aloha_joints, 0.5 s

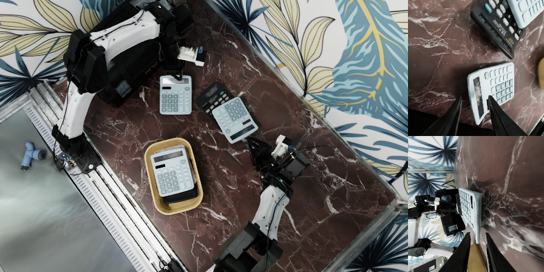R joints 10 134 89 -10 -57 39, 480 -74 47, 16 88 -44, -8 -43 -90, 25. L joints 4 133 116 -74 22 50, 448 277 70, -2 -36 -93, -71 -65 27, 46. Camera 239 -108 923, 14 17 -97, 77 -64 0
[0.065, 2.325, 2.024, -1.297, 0.379, 0.865, 0.49, 0.170, 2.336, 1.554, -0.167, -0.993, 0.689, 0.27]

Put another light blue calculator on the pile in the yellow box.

[0.044, 2.308, 1.909, -1.176, 0.367, 0.822, 0.50, 0.210, 2.376, 1.588, -0.120, -0.961, 0.738, 0.28]
